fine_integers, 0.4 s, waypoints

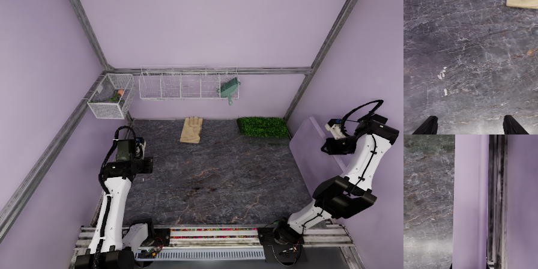R 295 -498 273, 42 5 -91, 2 -100 -4, 14. L 261 319 213, 55 -1 -83, -2 -100 0, 60. Camera -121 64 888, 64 -1 -77, -1 -100 0
29465,-49824,27257,-30242,-142,-6641,1383,26127,31881,21344,29996,-250,9086,5997

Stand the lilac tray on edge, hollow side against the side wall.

29541,-50477,25373,-30258,-141,-6668,0,26142,31882,21354,29974,-243,9099,6008
